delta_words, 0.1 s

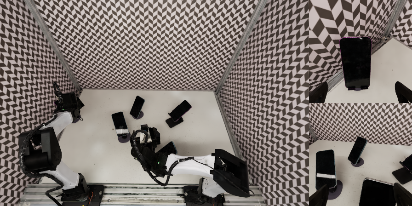R -47 666 350, -16 24 96, 99 1 16, 98. L -526 702 535, -62 53 57, 67 0 74, 98. Camera 869, 1 78 63, 100 -1 0

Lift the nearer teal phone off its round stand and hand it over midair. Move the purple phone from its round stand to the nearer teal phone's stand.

R left 32 down 5 near 10 tipaway 1 cw 1 tipleft 1 L left 7 up 1 near 2 ccw 2 tipleft 1
